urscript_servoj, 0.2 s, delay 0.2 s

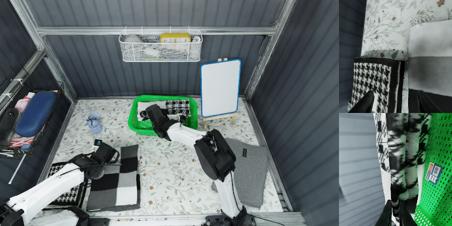R joints 39 120 88 -5 35 112, 496 -25 144, 86 -4 -50, -50 0 -86, 9. L joints -29 67 39 -51 -42 -22, 229 303 107, 45 49 -75, 9 -85 -51, 58. Camera -122 -53 895, 64 -1 -77, -2 -100 -1
servoj([0.6782, 2.0997, 1.5400, -0.0824, 0.6190, 1.9547]) # right
rq_move(230) # right
servoj([-0.5054, 1.1609, 0.6788, -0.8821, -0.7282, -0.3845]) # left
rq_move(91) # left

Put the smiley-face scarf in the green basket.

servoj([0.7223, 2.0958, 1.4224, -0.0964, 0.6020, 2.0508]) # right
rq_move(255) # right
servoj([-0.5868, 1.3547, 0.7662, -1.3187, -0.7239, -0.7503]) # left
rq_move(106) # left
